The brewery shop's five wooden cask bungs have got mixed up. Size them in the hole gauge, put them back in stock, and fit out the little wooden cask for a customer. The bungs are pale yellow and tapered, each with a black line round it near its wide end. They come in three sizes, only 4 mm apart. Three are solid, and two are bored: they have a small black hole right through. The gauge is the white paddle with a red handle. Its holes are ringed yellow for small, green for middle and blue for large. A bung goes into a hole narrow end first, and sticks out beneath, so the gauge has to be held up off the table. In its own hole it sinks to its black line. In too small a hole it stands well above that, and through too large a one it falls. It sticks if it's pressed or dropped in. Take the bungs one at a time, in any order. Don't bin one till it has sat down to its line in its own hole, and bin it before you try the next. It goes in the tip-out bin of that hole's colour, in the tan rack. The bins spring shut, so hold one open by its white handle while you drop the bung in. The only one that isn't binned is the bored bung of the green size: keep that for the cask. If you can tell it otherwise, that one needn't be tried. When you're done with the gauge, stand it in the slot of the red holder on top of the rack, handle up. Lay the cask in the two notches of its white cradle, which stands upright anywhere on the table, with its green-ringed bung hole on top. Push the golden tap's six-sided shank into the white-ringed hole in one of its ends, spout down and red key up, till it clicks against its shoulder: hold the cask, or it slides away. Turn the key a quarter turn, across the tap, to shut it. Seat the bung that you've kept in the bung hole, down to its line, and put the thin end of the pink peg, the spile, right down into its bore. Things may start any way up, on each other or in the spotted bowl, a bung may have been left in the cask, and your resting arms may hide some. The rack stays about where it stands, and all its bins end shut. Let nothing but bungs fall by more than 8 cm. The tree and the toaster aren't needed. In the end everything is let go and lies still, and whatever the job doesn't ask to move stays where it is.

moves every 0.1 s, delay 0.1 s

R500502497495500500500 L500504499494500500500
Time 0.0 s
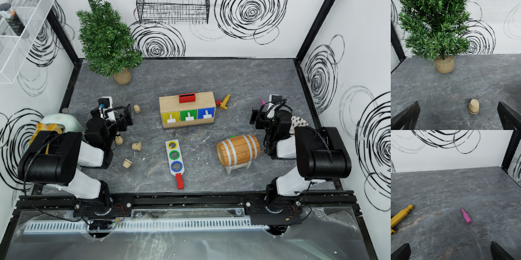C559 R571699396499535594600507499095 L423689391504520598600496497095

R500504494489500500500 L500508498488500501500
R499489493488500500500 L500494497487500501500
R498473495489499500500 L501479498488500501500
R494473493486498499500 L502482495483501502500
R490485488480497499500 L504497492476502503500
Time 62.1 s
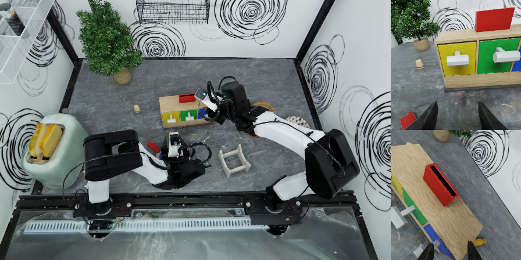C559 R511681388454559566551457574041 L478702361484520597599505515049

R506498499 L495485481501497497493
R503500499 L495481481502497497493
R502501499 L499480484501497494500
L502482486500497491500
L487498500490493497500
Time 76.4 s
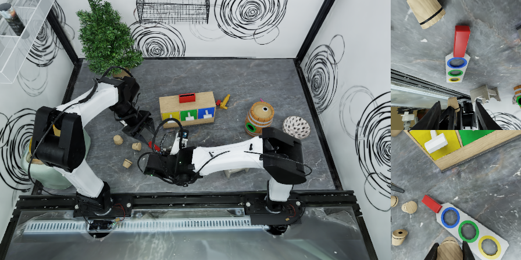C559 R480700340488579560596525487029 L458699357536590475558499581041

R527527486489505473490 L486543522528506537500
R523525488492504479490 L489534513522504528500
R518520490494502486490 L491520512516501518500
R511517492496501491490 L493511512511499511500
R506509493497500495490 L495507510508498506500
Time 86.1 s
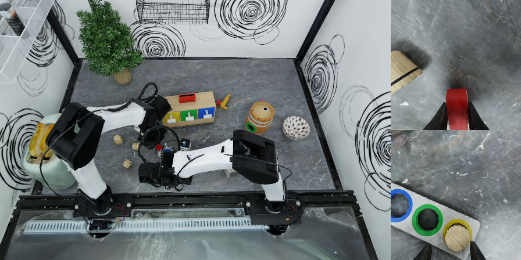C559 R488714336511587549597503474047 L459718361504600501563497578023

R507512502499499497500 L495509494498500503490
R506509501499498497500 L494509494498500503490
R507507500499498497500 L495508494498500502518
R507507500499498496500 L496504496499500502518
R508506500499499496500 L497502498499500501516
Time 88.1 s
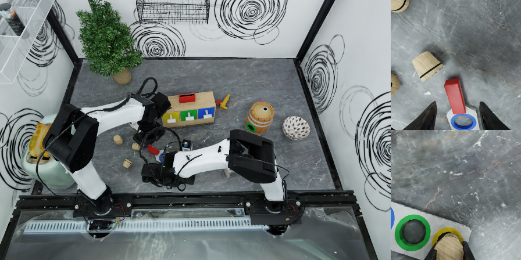C559 R491715335515587547597495477029 L456708361492600503572504569052

R504461463483468488490 L544449547536545512500
R504455446477454486490 L552444547538544511500
R508451434474443486490 L553444539534536507500
R513451429472438486490 L551447531529528503500
R518453429473435488490 L535457525521517499500
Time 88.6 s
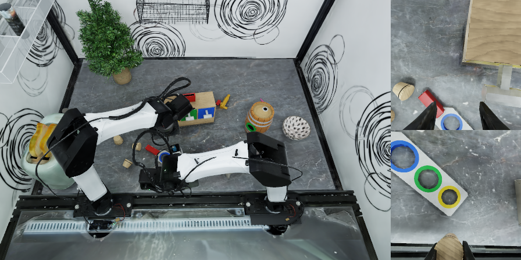C559 R492701314509595529589480540029 L472697369487590541598505521052

R519454430473434490490 L524467521515509496500
R520456438471433497490 L516473518511504495500
R519458445469433503490 L515475516510502493500
R512465470469436517490 L515475515510501492500
R505472492469440529490 L516476515509501492500
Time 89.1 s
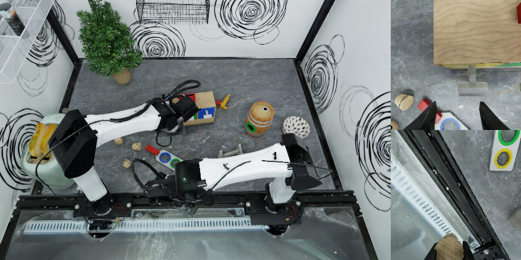C559 R498687296497600496533505594029 L474695371487588546598506516052

R502478513476445541490 L514477513508501492500
R496476520483447552490 L511482509506500494500
R493473518496448560490 L505489504504500496500
R492468518506450565490 L502496501
R496470517517456562490
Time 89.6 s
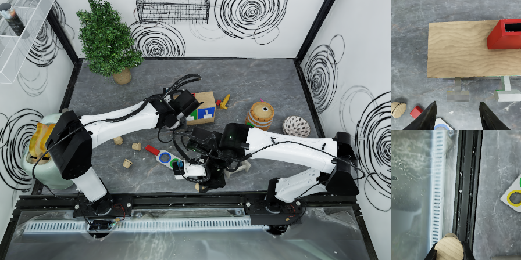C559 R505683310456585471476520595029 L477689374493585552599499516052

R500472518524461558490 L500502498
R499473532528471547490 L499502498
R496472545530478538490 L499502498
R495473563527486527490 L499502498
R497475574524491518490 L499502498
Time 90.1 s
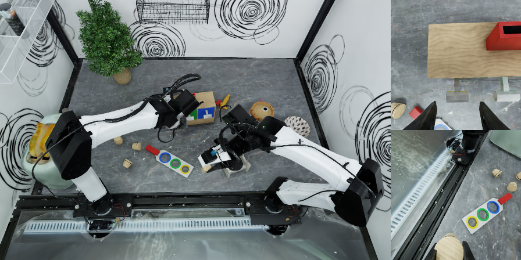C559 R508680327430569479456482588029 L477689374493585552599499516052

R503474584521495514490 L499502498
R510477584519498511490 L499502498
R515482567514500509490 L499502498
R515485552511500508490 L499502498
R507486525507498507490 L499502499
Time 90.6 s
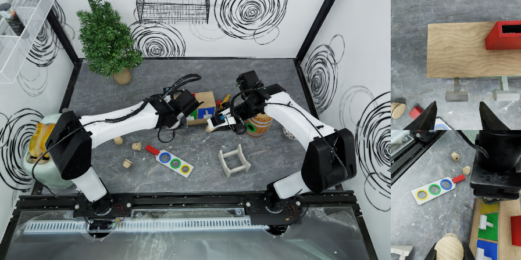C559 R515677362426567497463463585029 L477689374493585552599499516052

R499485509505496507490 L499502499
R494485498503496506490 L499502499
R493485496502497506490
R493486497501497506490
R493486497501498506490
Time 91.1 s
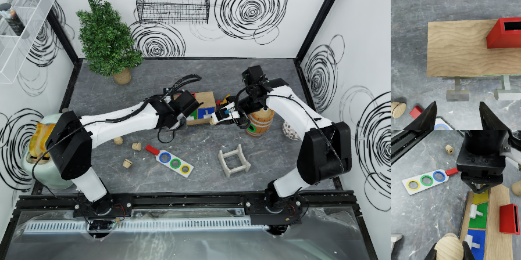C559 R516677365425566498463460584029 L477689374492585552599499516052

R494487497501498506490
R496491498501499504490
R498493498
R499495499
R500496499
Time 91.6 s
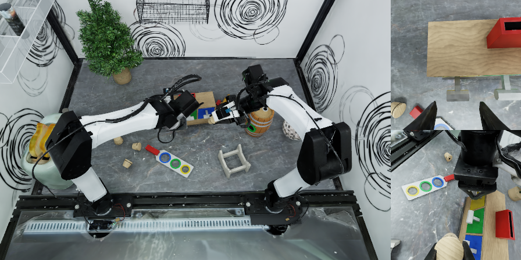C559 R515674364422563497463458583029 L477689374492585552599499516052

hold
hold
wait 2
L502507505
L504515509501500498500
L502520511500500499500
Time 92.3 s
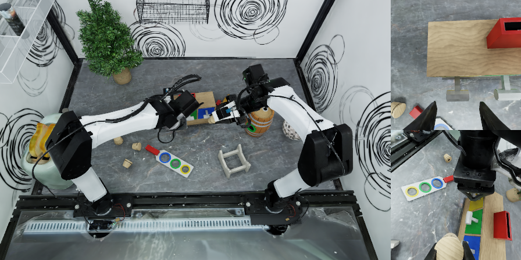C559 R514673364422562497463457583029 L477691374493585552599498516052

L500524511
L500522510
L498520509498500501500
L500515507
L501511506
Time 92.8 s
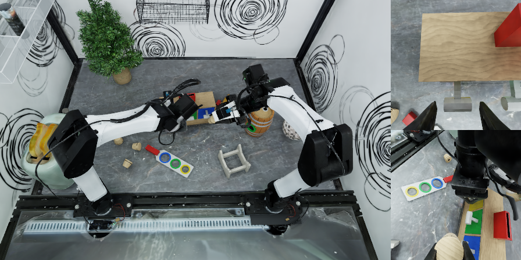C559 R514673364422562497463457583029 L477695376493585553599498517052

L501509504
L500509504
L500509504
L500509504
L500507504499501501475
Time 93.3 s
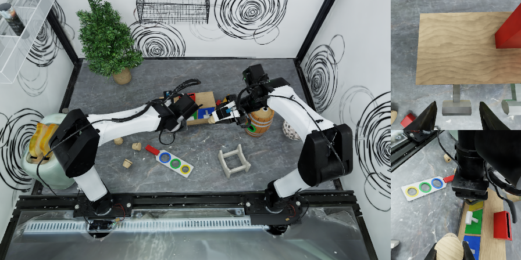C559 R514673364422562497463457583029 L477696376492585552599499517052

L501503504500500500475
L502498504505499500487
L502496506509499500494
L503495506516498500494
L503494507523496500494
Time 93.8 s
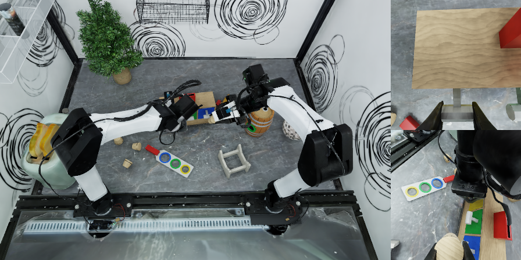C559 R514673364422562497463457583029 L477698376491582556599499517033

L504494506528496500504
L504493505531496500500
R500501502 L504492504533495500500
R499500504501501500490 L505492504534495499500
R487501515501502501490 L506492503534496499500
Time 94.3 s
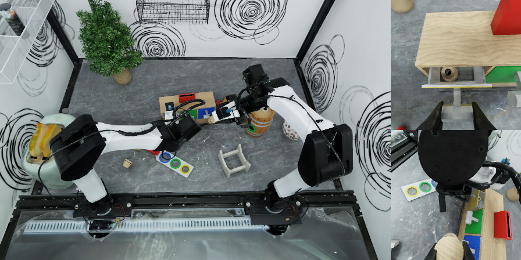C559 R514673364422563498464457583029 L477701373488560579599499516033

R476503525501503501490 L507491503534495498500
R455508535501502502490 L508492502532496498500
R441515540500502502490 L509492501531497498500
R433521535499501503490 L507495500526498499500
R431522529498501503490 L505498498522499500500
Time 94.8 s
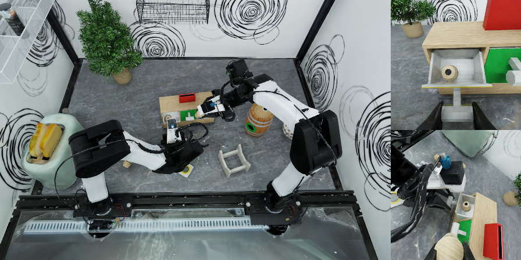C559 R497677373421562496463457582029 L477704372485532594599499516033

R442519520498501503490 L504501497515500501500
R452517514499500502490 L502503497510500503500
R472511511 L501501498506500502500
R486506510 L501500498503500501500
R495504509
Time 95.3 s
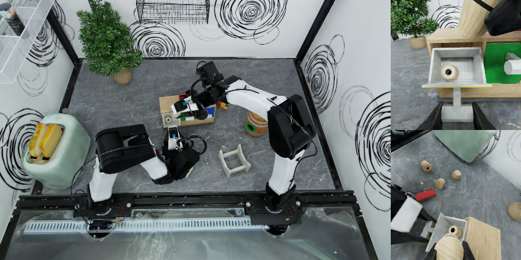C559 R481682376421560493462459583029 L478706371484519597599499516033

R497504507
R497505507
R498506506
R498506505
R499505503
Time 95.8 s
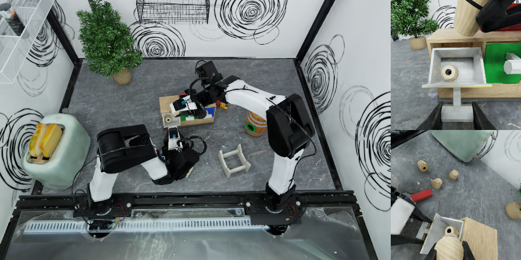C559 R480682377420560494463458583029 L478706371484519597599499516033

R500503502
hold
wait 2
R498504501
R497506503501500501490
R497510503
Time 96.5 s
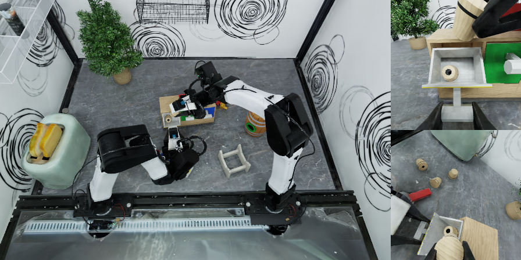C559 R479684378420560495463458583029 L478706371484519597599499517033

R499511502
R501514499
R503517497498500499490
R503517496497500498490
R503515495497500498490
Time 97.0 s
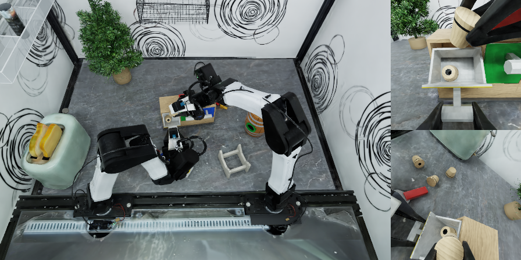C559 R478686379419559496463456582029 L478706371484519597599499517033

R503511495497500499490
R503509495
R504509494497500498514
R504510493496500498513
R506502492496500497509
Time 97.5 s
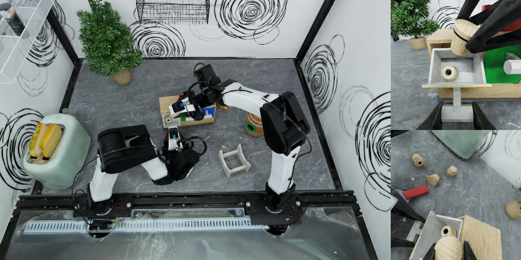C559 R478687379419559496464456582041 L478706371484518597599499517033

R506494491495500497500
R504483493497500498500
R501471498500500500500
R501473499
R503481497
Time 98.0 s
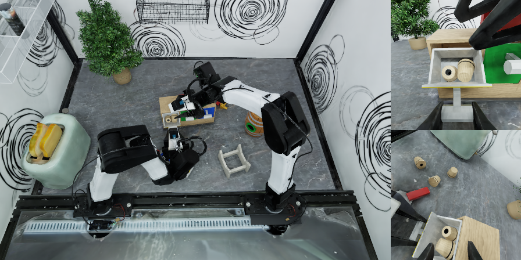C559 R478683380420560495463458583041 L478706371484518597599499517033

R504489494
R504490494
R503489495
R503489495
R503490496
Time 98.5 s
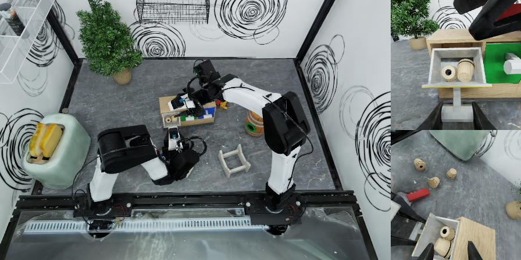C559 R479682379420560494463459583041 L478706371484518597599499517033

R502492497
R501498498
R500502499
R500504500
R500503500
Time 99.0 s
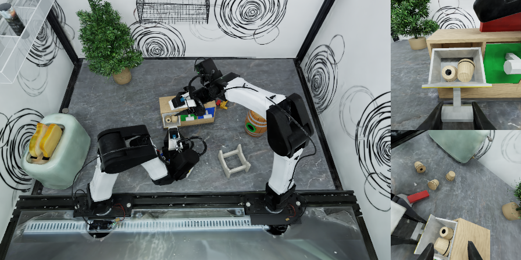C559 R479679378420560495463458583041 L478706371484518597599499517033

R500503500
R500503500
R500503500
R500503500
R500503500
R500503500
R522508504499507489500 L500500500500500501517
R544513509499515478500 L500500500500500500517
R572506508501523468500 L500500501500500499511
R592494508505527463500 L497500505500499497500
R601482500507527463500 L495501505500498497500
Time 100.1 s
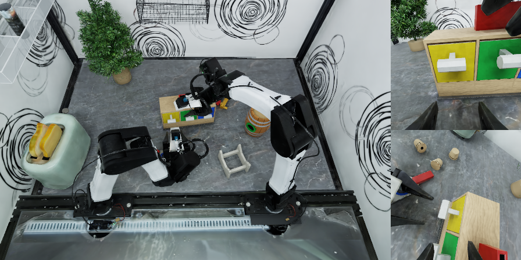C559 R495682381437577508470466589041 L479706370485518597599503515049

R603481493506526463500 L494503503499498498500
R598483486504523466500 L493502498499498499500
R593484482502521468500 L492501493498497501500
R574484482502516475500 L493494486497498504500
R558484484502513481500 L495486481496500507500
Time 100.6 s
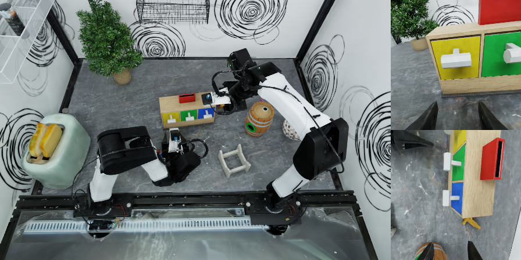C559 R531672378477593529485467593041 L476706368482520596598509516049

R535489489502507488500 L489474484490503517500
R520493494501504493500 L479468491484505528500
R509495498501502496500 L461464498476507538500
R505496500 L450465501469509545500
R504495500 L446479499463513549500
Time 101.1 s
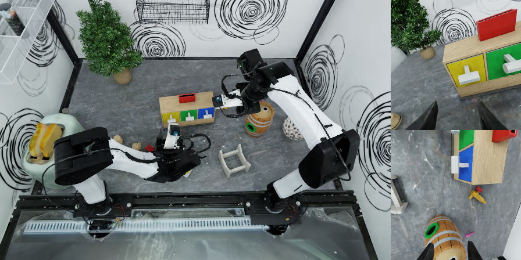C559 R537671376486594531486468594041 L467688366480532593591540506049

R503495501 L451492495459516551500
R502495501 L460509489453521552500
R501495501 L466518486449523552500
R501496501 L468518479446526547500
R501498500 L468515474444527543500
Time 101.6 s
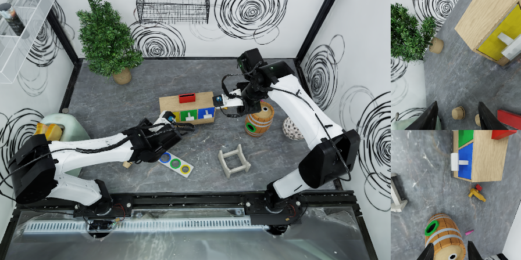C559 R538670376487594531487467593041 L452686365469561572550575458049

L471510469443529535500
L474506467443530529500
L481511469444532521500
L487517472445532516500
L497542485450529509500
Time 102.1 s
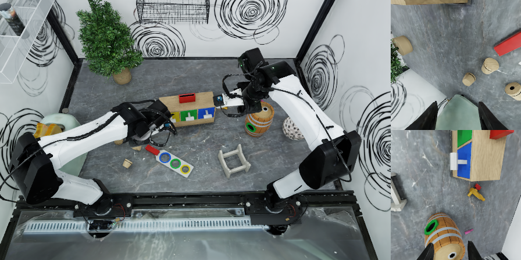C559 R538669376487594532487466593041 L443688359462585537506542409049

L506562498455526502500
L505566500462519499500
L503559500470513496500
L504536496482508494500
L505518495490504494500
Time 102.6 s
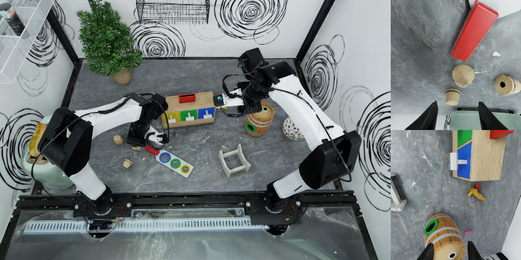C559 R538669376487594532487466593041 L441708360460591508486503401049

L506507495494501494500
L505505494495499495500
L504504494496498496500
L503504494496498496500
L502504495497498497500
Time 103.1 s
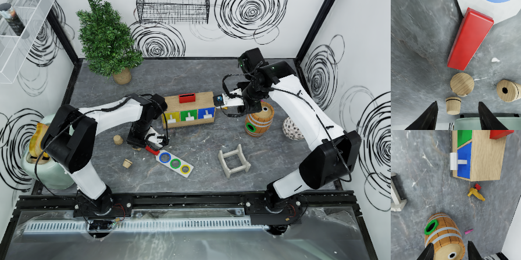C559 R538669376487594532487466593041 L442709360463593507484501401049

L501503496497498498500
L500502497
L499502498
L499501498
hold
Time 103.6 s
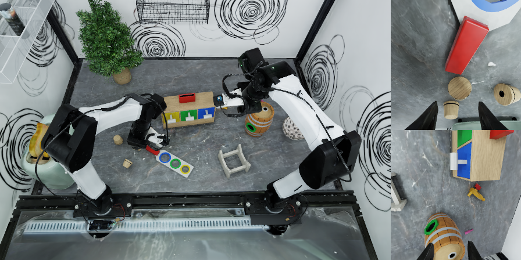C559 R538669376487594532487466593041 L442710359465594505486500401049

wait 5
L497508501501499500500
L495517504502498498500
L494521504502498499500
L495520506
L499515507503500498500
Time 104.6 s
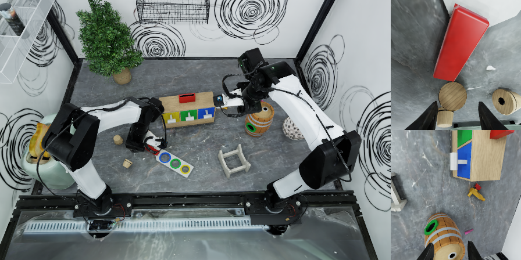C559 R538670376487594532487466593041 L439715357464593501488497401049

L500511506502501498500
L501506507
L502503507
L502501506
L502501505
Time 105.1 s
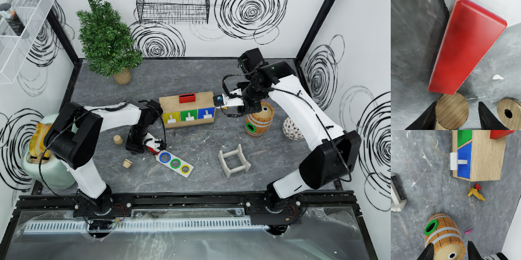C559 R538670376487594532487466593041 L439718358464593502489497401049

L502501505
L502501505
L501500503501501500473
L500500500500500500473
L498492496498500502486
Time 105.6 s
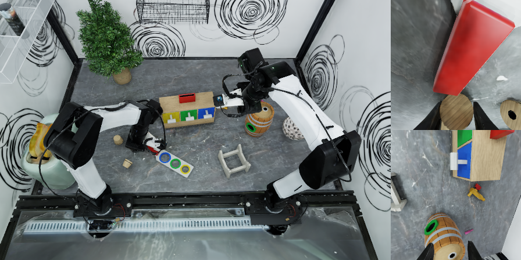C559 R538670376487594532487466593041 L439718359465594503488498401034

L496485493497500503489
L499468491495499502489
L504452492496499501489
L521443493497498491490
L534441489496497482490
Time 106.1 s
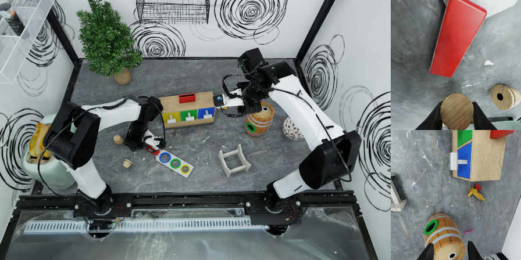C559 R538670376487594532487466593041 L440709358465594499489494401034

L550465482492496465490
L561489478489496451490
L563501474487498442490
L563501478490499437490
L562486485496501434490
